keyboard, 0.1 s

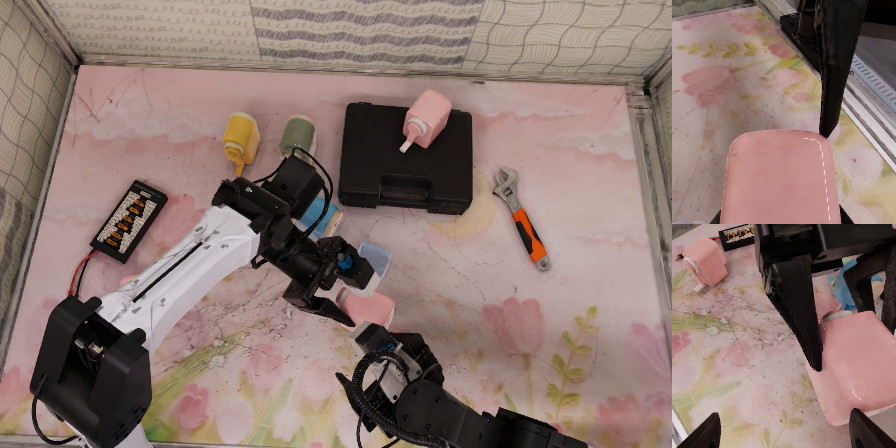R 39 724 83, -59 59 55, 72 6 70, 75. L 30 747 163, 71 54 -44, -49 -6 -87, 54. Camera 911, 0 94 35, 100 0 0

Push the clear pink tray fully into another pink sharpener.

R> a4 r1 e2 L> d7 w11 q4 l1 x41
